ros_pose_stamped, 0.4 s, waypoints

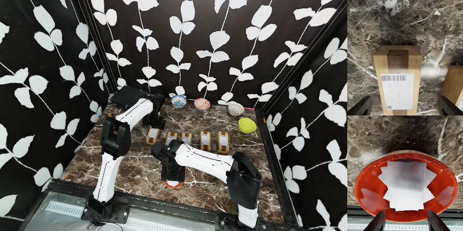R 144 14 69, -17 -2 -99, 0 -100 2, 51. L 425 149 71, 1 0 -100, -8 -100 0, 86. Camera -61 19 797, 64 2 -77, 7 -100 3
right_pose: {position: {x: 0.1443, y: 0.0144, z: 0.0694}, orientation: {x: 0.996, y: 0.000, z: -0.084, w: 0.011}}
right_gripper: {position: 0.0513}
left_pose: {position: {x: 0.4251, y: 0.1487, z: 0.0710}, orientation: {x: -0.999, y: 0.039, z: -0.006, w: 0.001}}
left_gripper: {position: 0.0855}

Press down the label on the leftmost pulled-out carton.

right_pose: {position: {x: 0.1443, y: 0.0144, z: 0.0961}, orientation: {x: 0.997, y: 0.001, z: -0.083, w: 0.008}}
right_gripper: {position: 0.0509}
left_pose: {position: {x: 0.4239, y: 0.1448, z: 0.0681}, orientation: {x: -0.999, y: 0.035, z: -0.003, w: -0.004}}
left_gripper: {position: 0.0857}
